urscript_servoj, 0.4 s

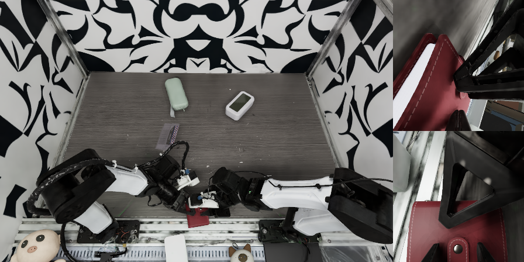R joints 63 79 24 0 -22 -28, 73 -13 34, -10 65 -75, 99 15 -1, 37. L joints -46 94 24 7 57 -31, 60 27 30, -47 -73 -49, -24 -43 87, 0. Camera -93 18 839, 51 -1 -86, 0 -100 1
servoj([1.0951, 1.3875, 0.4261, 0.0085, -0.3896, -0.4848]) # right
rq_move(151) # right
servoj([-0.7991, 1.6325, 0.4137, 0.1188, 0.9891, -0.5367]) # left
rq_move(255) # left

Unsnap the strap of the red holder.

servoj([1.0973, 1.3875, 0.4214, 0.0105, -0.3907, -0.4828]) # right
rq_move(202) # right
servoj([-0.7981, 1.6546, 0.3945, 0.0764, 0.8794, -0.5391]) # left
